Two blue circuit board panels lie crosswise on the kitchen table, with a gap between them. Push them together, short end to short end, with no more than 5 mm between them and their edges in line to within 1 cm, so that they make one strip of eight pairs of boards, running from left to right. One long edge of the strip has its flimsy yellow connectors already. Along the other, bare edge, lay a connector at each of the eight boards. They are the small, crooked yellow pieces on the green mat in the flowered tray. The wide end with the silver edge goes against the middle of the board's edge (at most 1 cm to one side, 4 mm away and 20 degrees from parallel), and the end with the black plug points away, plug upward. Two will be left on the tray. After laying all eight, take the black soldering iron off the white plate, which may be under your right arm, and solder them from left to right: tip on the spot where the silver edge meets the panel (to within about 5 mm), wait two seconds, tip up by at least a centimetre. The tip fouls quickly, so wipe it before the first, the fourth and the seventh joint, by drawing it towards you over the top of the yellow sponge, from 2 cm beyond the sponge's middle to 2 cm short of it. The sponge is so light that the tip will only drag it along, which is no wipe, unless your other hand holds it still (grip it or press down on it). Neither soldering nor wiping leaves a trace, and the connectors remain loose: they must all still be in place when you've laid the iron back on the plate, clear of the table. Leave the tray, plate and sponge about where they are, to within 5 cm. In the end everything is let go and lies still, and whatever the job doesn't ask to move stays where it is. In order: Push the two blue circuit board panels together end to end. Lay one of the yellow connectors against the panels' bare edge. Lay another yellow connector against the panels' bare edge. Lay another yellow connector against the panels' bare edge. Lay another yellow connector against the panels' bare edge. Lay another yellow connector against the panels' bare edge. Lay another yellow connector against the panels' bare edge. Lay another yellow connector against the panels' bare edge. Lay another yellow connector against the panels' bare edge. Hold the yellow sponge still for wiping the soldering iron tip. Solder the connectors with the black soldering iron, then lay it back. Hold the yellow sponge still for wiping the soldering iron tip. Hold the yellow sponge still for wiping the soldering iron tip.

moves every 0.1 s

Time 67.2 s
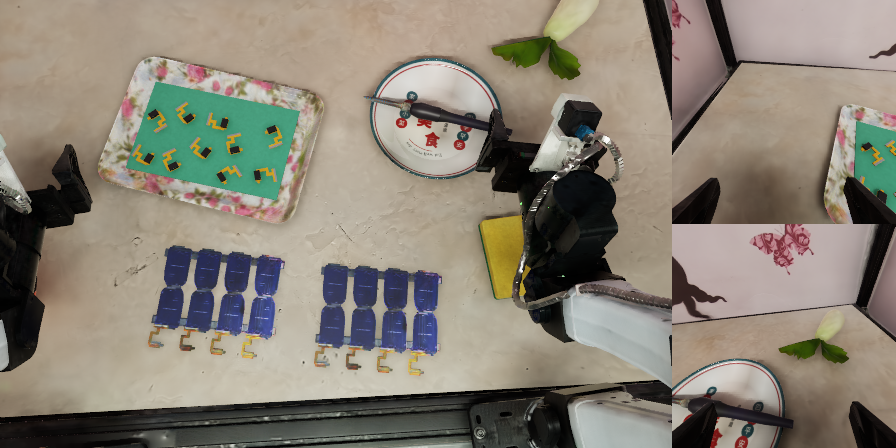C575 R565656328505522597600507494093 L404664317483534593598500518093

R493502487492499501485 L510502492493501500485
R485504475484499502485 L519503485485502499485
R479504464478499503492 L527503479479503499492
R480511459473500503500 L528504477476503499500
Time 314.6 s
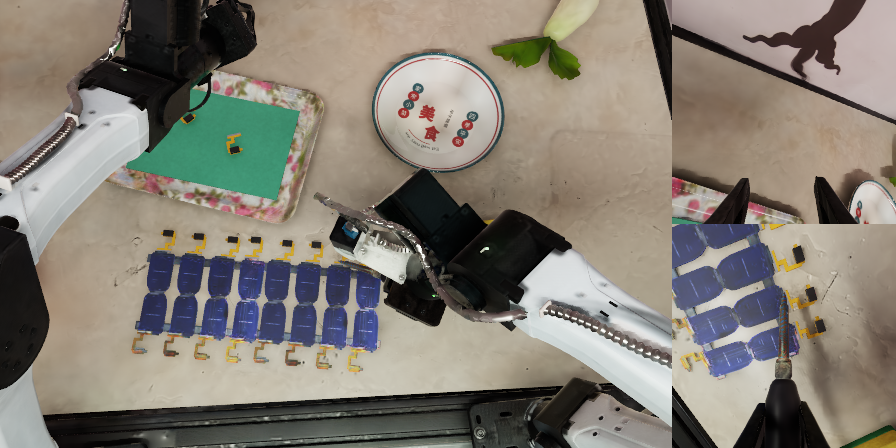C575 R522670277477597508541502591023 L468657364525556579586450508050

R501510505502501498490 L473498488498502509500
R501508504 L472496486499502509500
R500504504 L473498482499502510500
R500501502 L468502475497502511500
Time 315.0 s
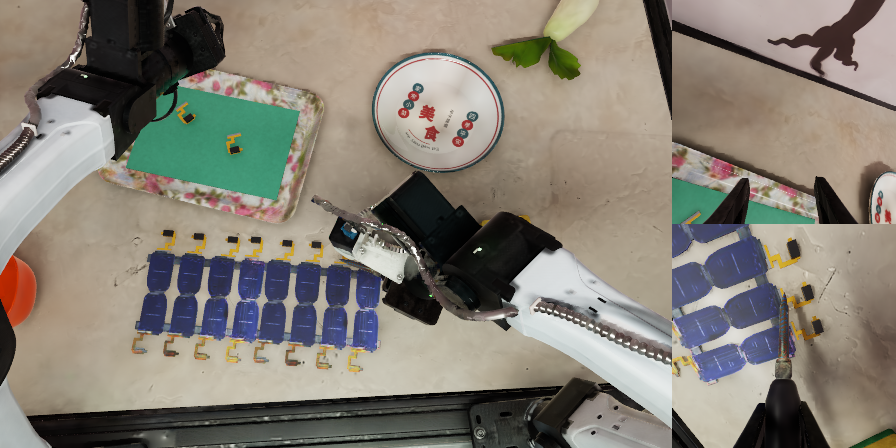C575 R522672278478597510541500591023 L458656359521560577590457509050

L475499483498502509500
L474498484499502509500
L472499482499502510500
L466503475497502511500
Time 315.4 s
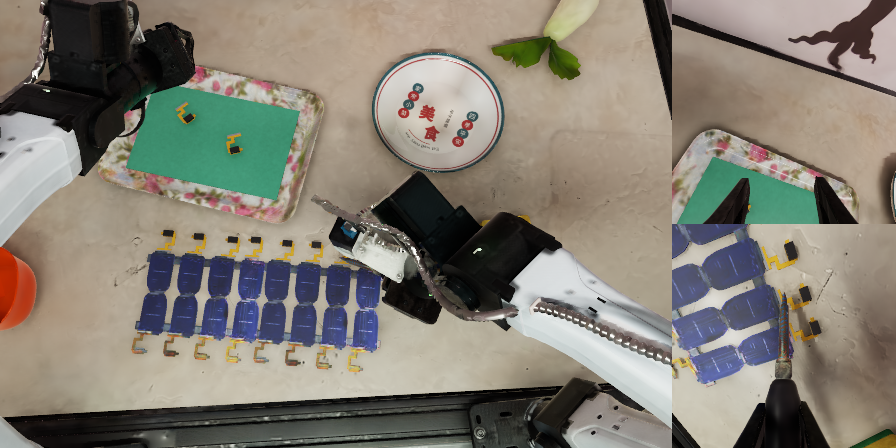C575 R522672278478597511542499591023 L448656353516563576593465510050

L474500482498502509500
L474498483499502509500
L473500481498502510500
L466504475497502511500
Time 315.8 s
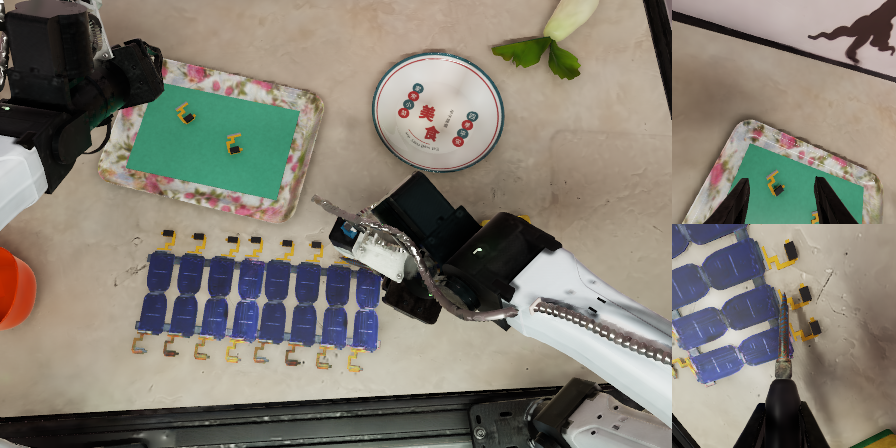C575 R522672278478597511542499591023 L437655345510566574596473511050

L474502483497502509500
L474501483498502510500
L474502481497502510500
L466504475496502511500
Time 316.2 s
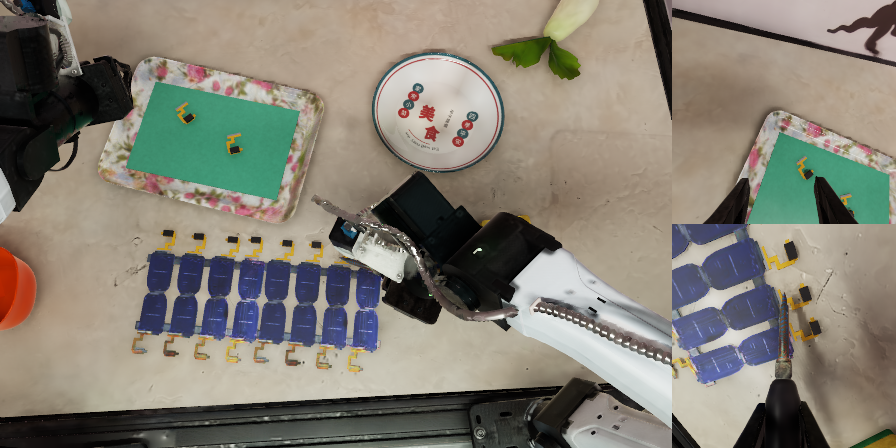C575 R522672278478597511542499591023 L429655340506568573597480511050

L473502482497501509500
L475501483497502509500
L478503483497503509500
L475506481496502509500
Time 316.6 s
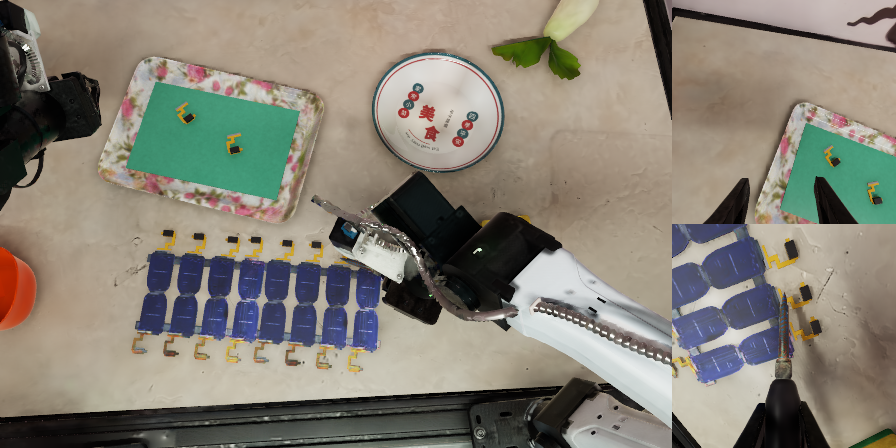C575 R522673278479597511542499591023 L419654334499570571598488513050

L476504483496502508500
L484503488497502507500
L489504490497503506500
L491505490497503505500
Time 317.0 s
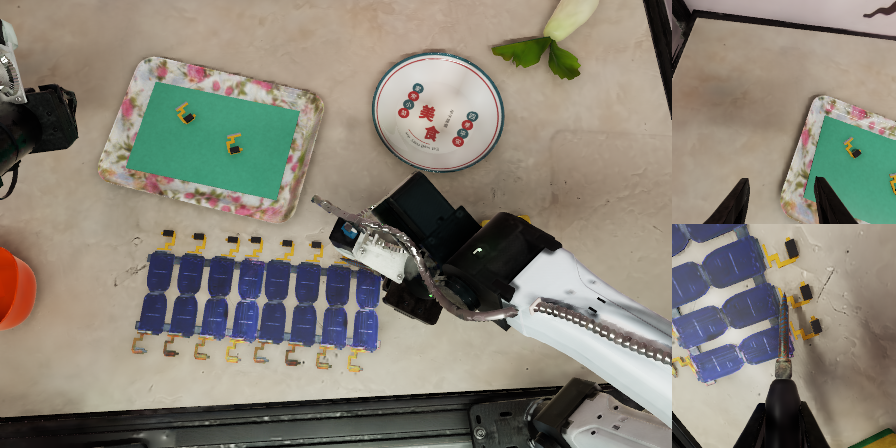C575 R522673278479597510542499591023 L413654330496571570599494513050

L491505491497502505500
L492504492498502504500
L493503493498502504500
L492503493498501503500
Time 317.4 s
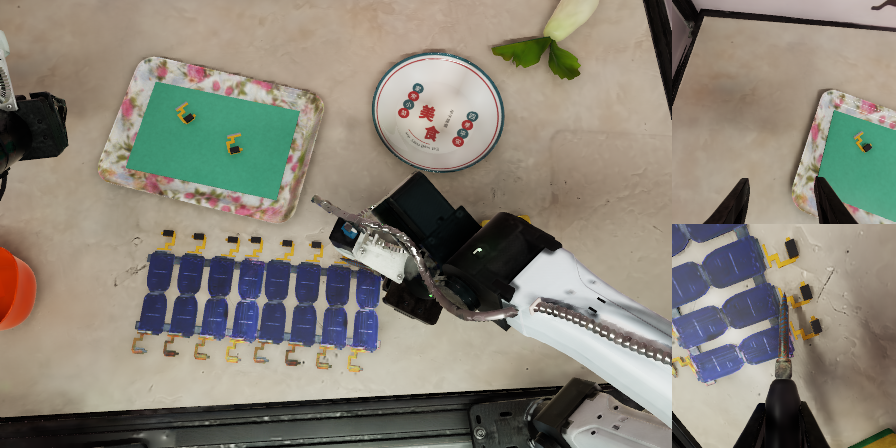C575 R522673278479597510542499591023 L410654328494572569599497512050

L492503494498501503500
L495504495498501503500
L498504496498502502500
L500504497
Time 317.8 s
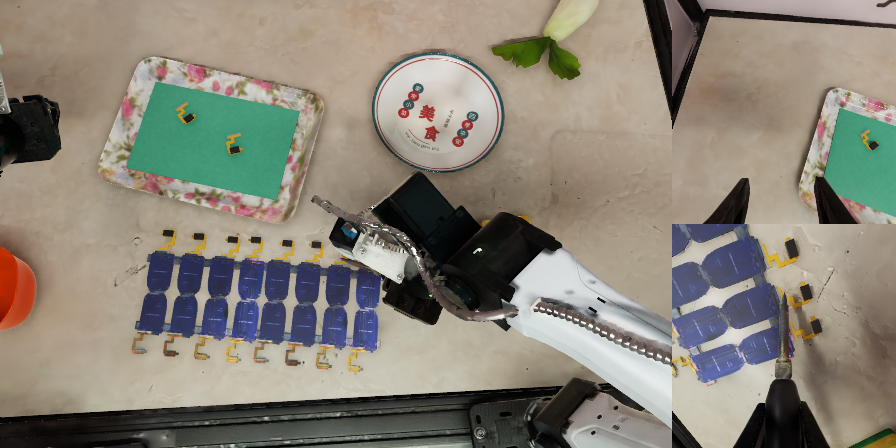C575 R522673278479597510542499591023 L408654327493572569599498512050

L500504497
L500504498
L501503498
L501503499
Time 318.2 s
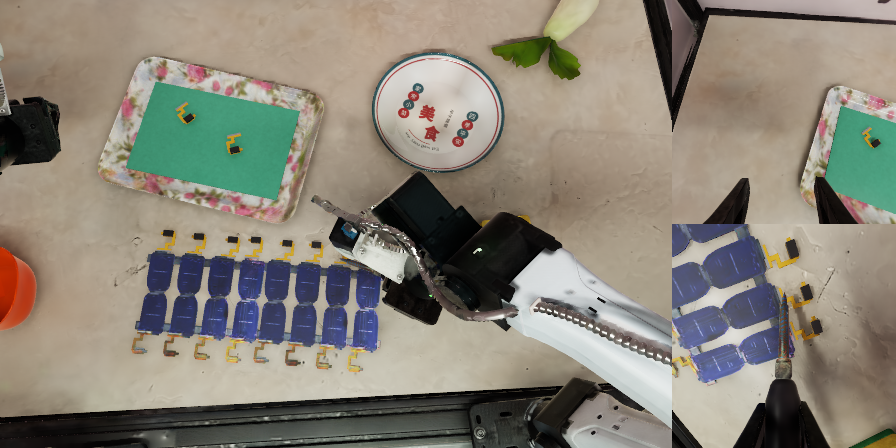C575 R522673278479597510542500591023 L408654326493573568599499511050

L501502499
hold
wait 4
R500502499
R500504498499500499490
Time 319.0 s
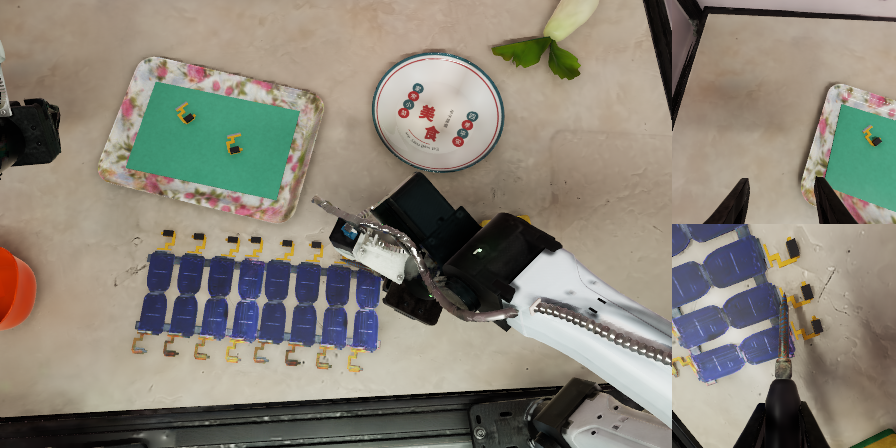C575 R522673278479597510541500591023 L408654326493573568599500511050

R500506498
R500500500
R500500500
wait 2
R499500502
R498501502
R499503502
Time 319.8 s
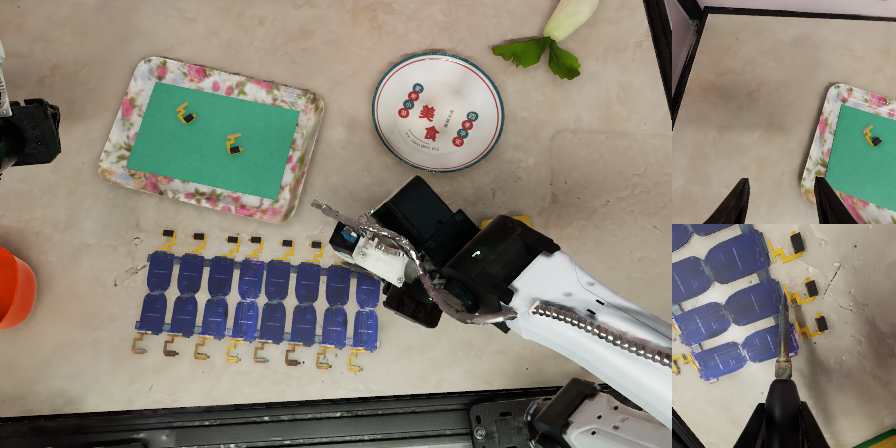C575 R522673277479597509541500591023 L408654326493573568599500511050

R499505502499501499490
R499506501
R499507501
R499506501499500499490
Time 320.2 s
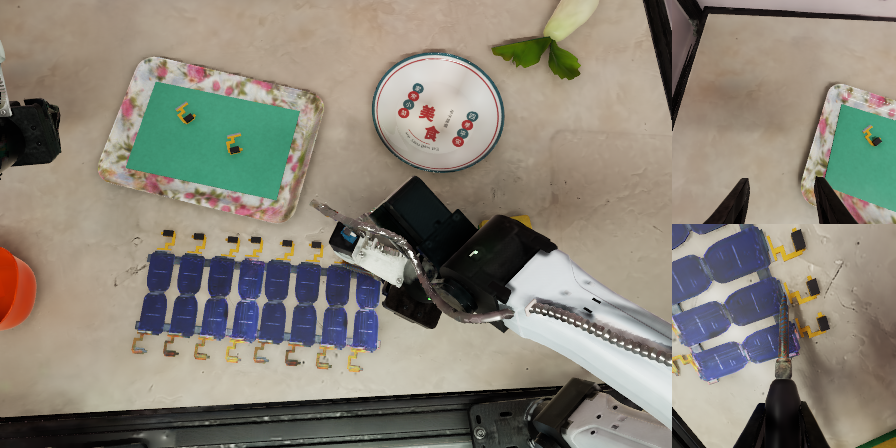C575 R522674277480598509542500591023 L408654326493573568599500511050

R500506502
R500506502
R500505502
R500505502
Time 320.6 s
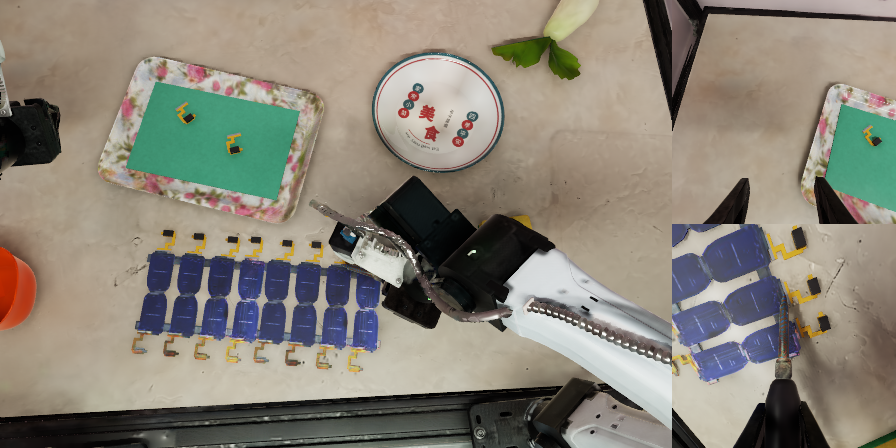C575 R522674277480598508542501591023 L408654326493573568599500511050

R499505502
R500504501
R500503501
hold
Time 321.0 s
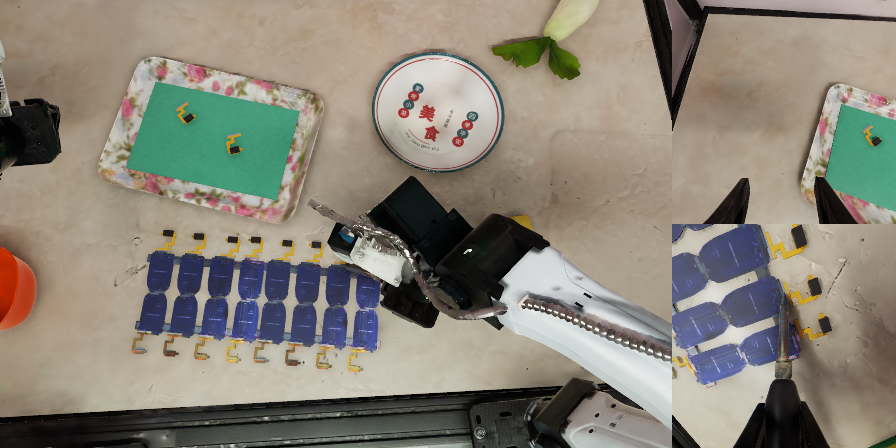C575 R522675277480598508542501591023 L408654326493573568599500511050

hold
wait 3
R500500499499500499490
R501501499
hold
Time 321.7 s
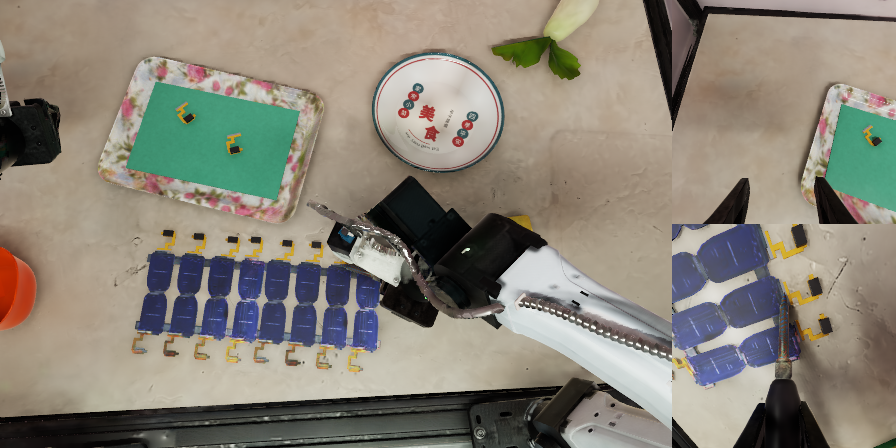C575 R522676277481598508542501591023 L408654326493573568599500511050

hold
hold
hold
hold
hold
hold
hold
hold
hold
hold
R500500500
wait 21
R499496501501500501490
R498492502503500503490
R498487503505500504490
R497482504506500506490
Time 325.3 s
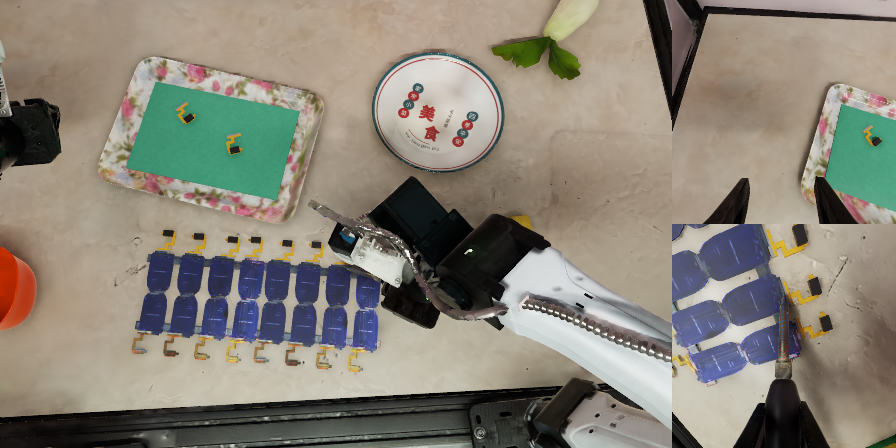C575 R522675277480598508542501591023 L408654326493573568599500511050

R496482504507500506490
R496484504506500506490
R496489504504500504490
R497492504503500503490
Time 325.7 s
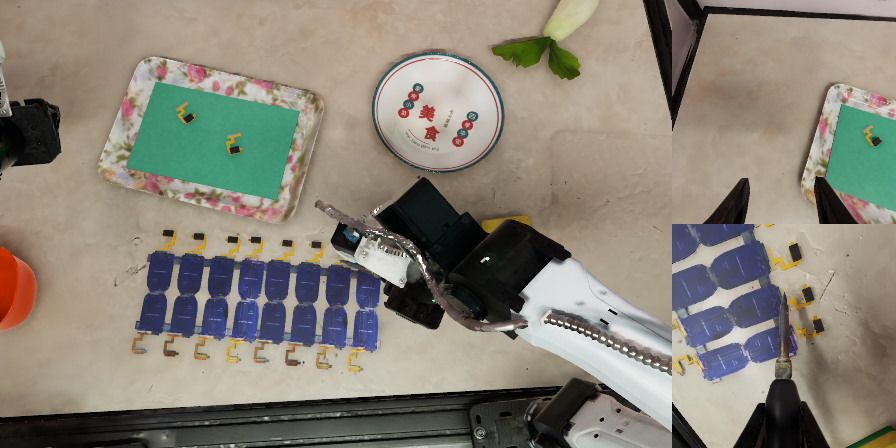C575 R522671277477597512542499591023 L408654326493573568599500511050

R500494503504500503490
R503493504506500503490
R509493504506500503490
R516496503504500502490
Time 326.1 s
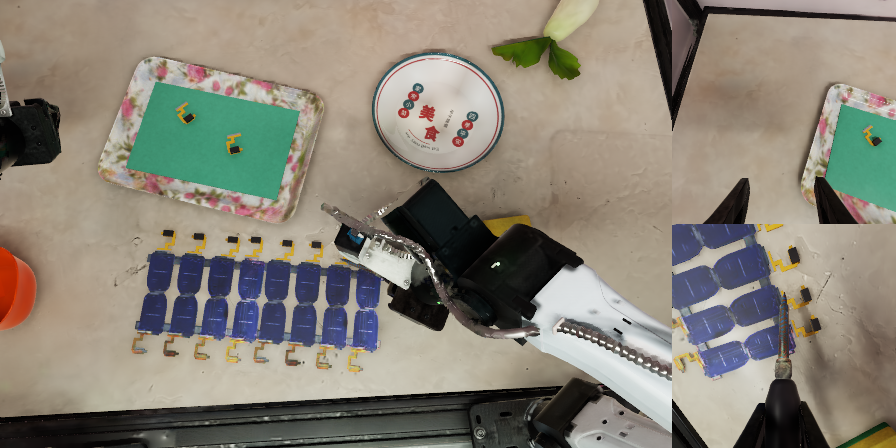C575 R523670277475596514541497591023 L408654326493573568599500511050

R520500502503501501490
R520501500
R513501498
R510500499
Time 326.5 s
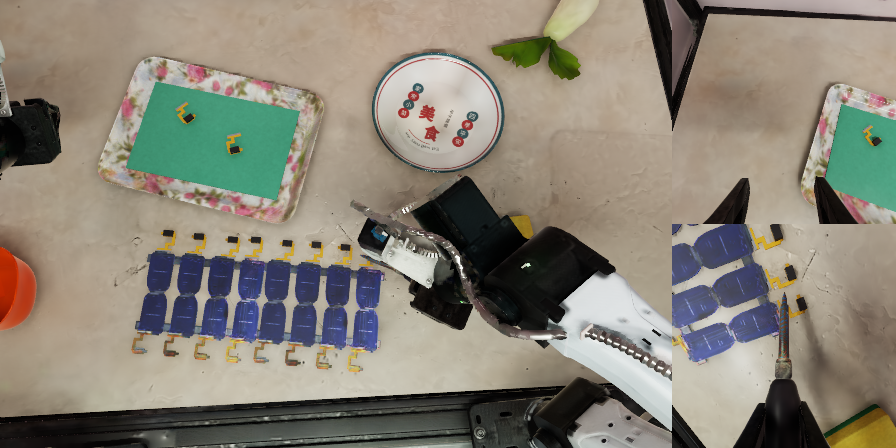C575 R529669278476596516543496590023 L408654326493573568599500511050

R508500499501498502490
R507503498
R504504498499499501490
R501507497498499500490
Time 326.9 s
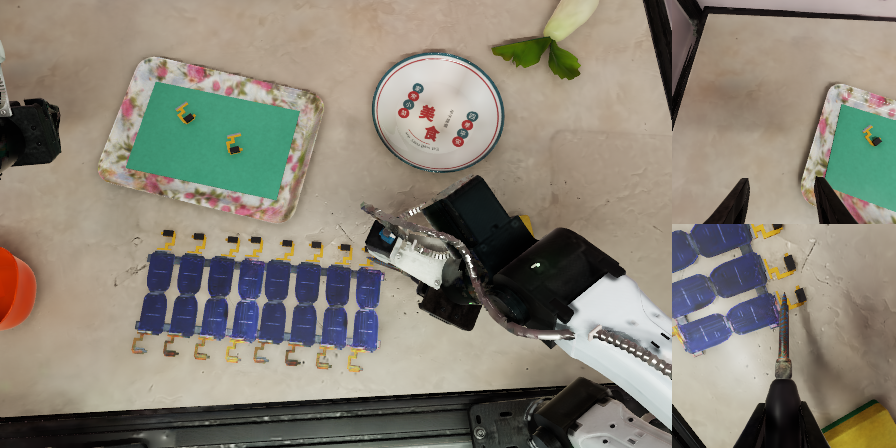C575 R531670277477596515542496591023 L408654326493573568599500511050

R501508498497500500490
R501509498497500500490
R501509498497500500490
R500508499
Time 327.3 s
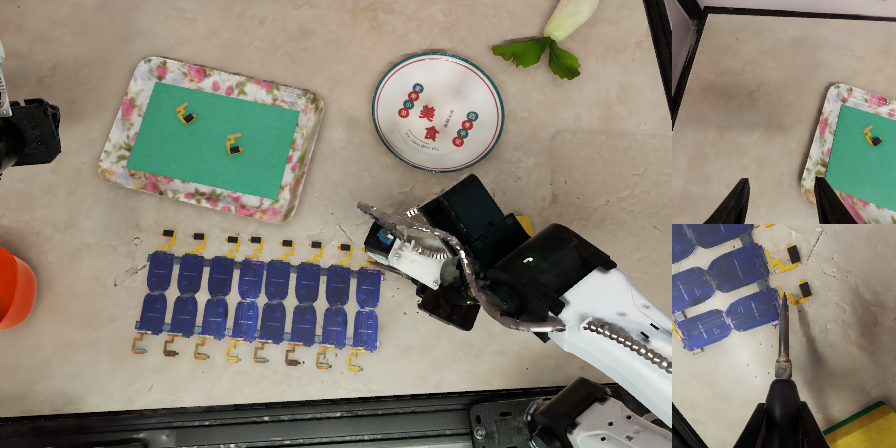C575 R532672277479597512541498591023 L408654326493573568599500511050

R500507499498500500490
R500506499
R500504500
R500503500
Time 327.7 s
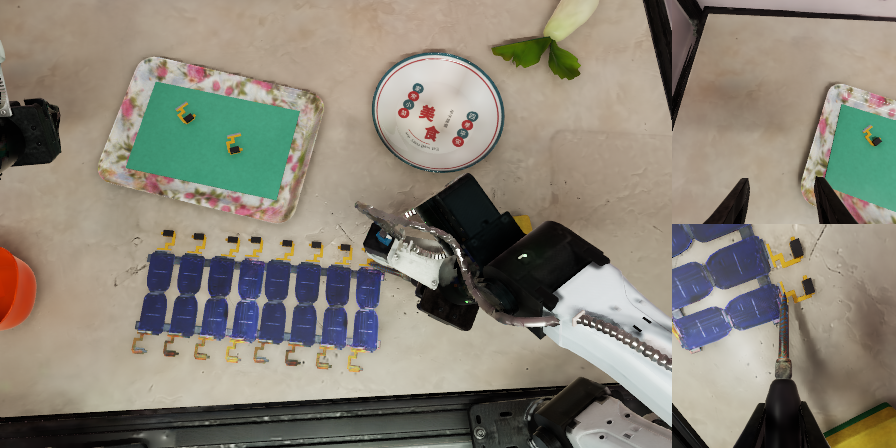C575 R532673276480597510541499591023 L408654326493573568599500511050

R499502500
R499502500
R500502500
R499502501
R499501502
R498499502
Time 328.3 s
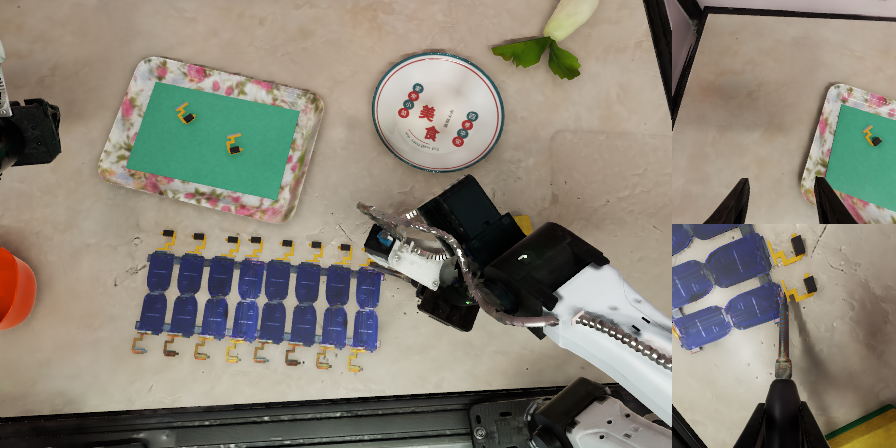C575 R532674276479597510541500591023 L408654326493573568599500511050

hold
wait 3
R499502500499500499490
R499504500498500498490
R499505499
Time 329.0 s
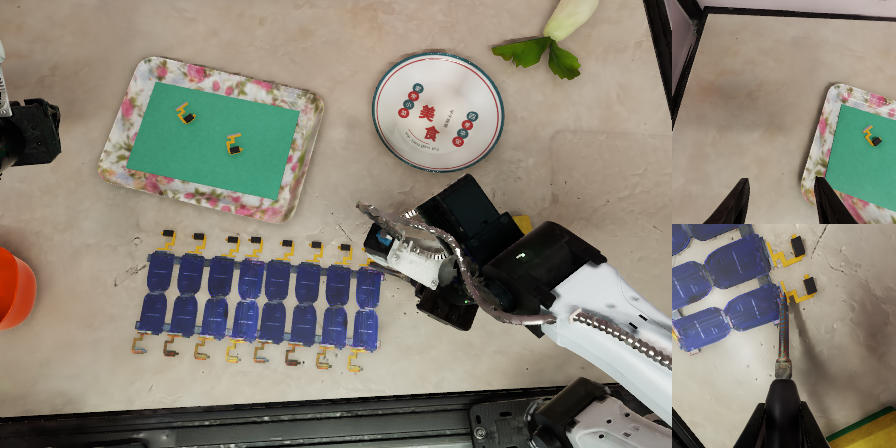C575 R532674276479597509541500591023 L408654326493573568599500511050

R499504499
R499502500499500499490
R499502500
R499502499
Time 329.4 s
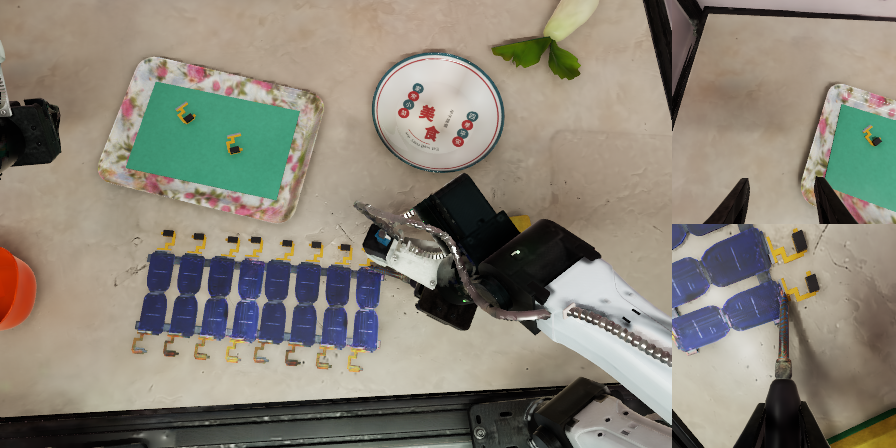C575 R532675276480598508541501591023 L408654326493573568599500511050

R499501499
hold
hold
hold
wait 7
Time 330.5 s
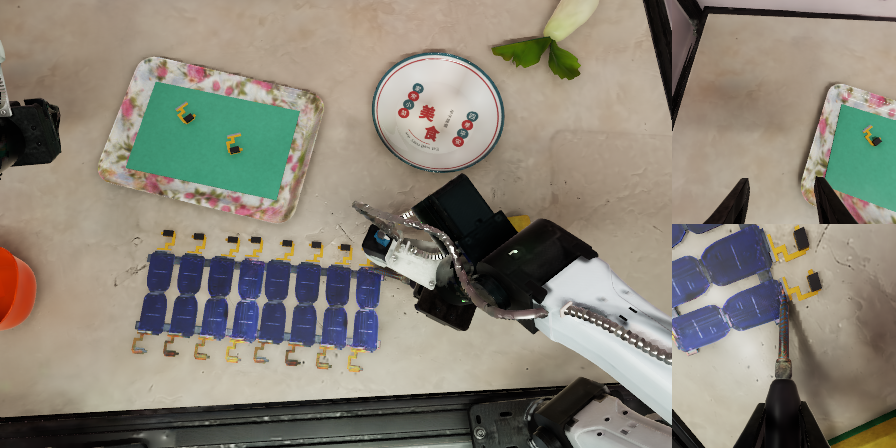C575 R532675276481598507542501591023 L408654326493573568599500511050

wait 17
R499496502501500501490
R498492503503500502490
R497487503505500504490
R497484504507500505490
R497483503507500505490
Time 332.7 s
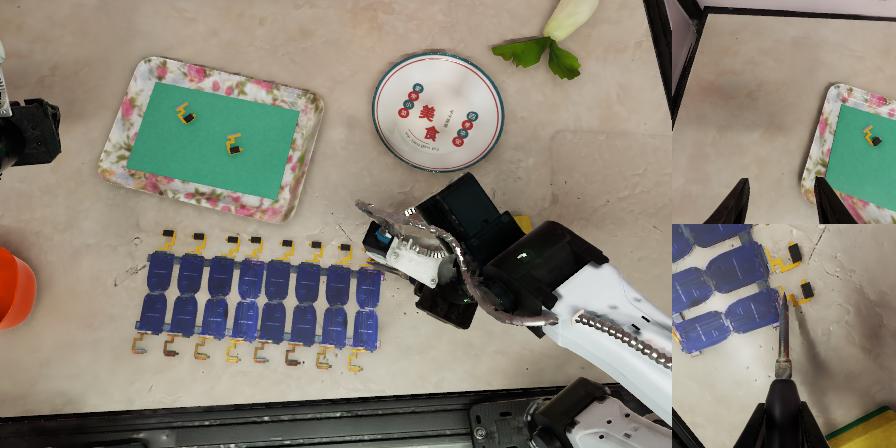C575 R531672277478597512542499591023 L408654326493573568599500511050

R498486503506500504490
R499491502504500503490
R499494501503501502490
R501495516502500503490
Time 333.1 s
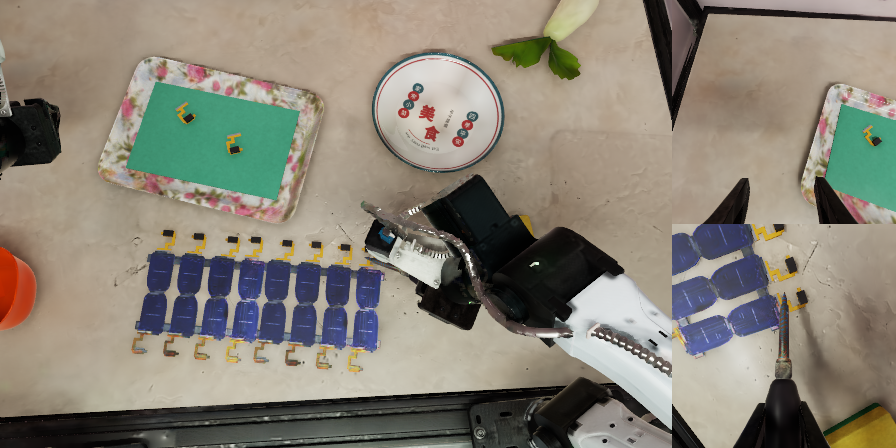C575 R531670277476596514542497591023 L408654326493573568599500511050

R503496531502499504490
R502497529502499504490
R500497533503496507490
R498496535503493510490
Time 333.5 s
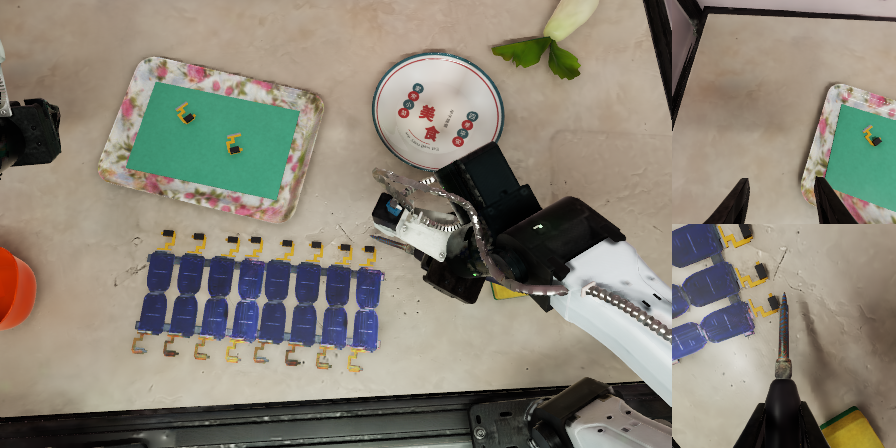C575 R533670286475596514543498590023 L408654326493573568599500511050

R499495541504493511490
R498495545505493512490
R496494544505491513490
R496494542505492513490
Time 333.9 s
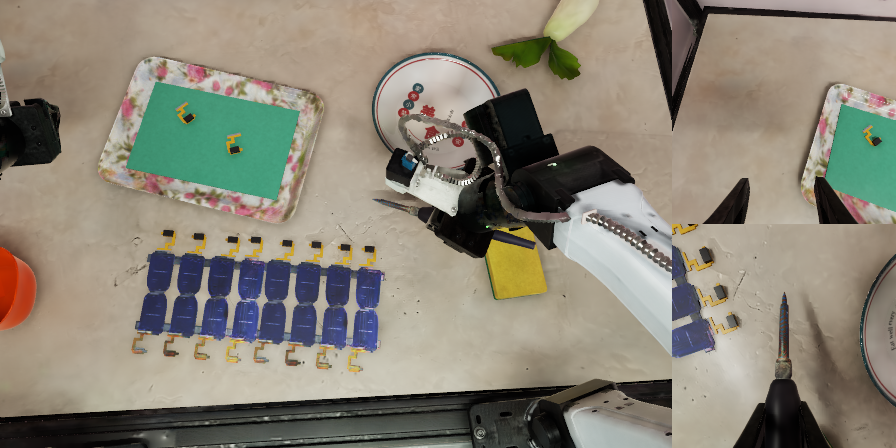C575 R535670300467593514542501591023 L408654326493573568599500511050

R497494543505492513490
R497494542505491513490
R497494540505492513490
R498495542505492513490
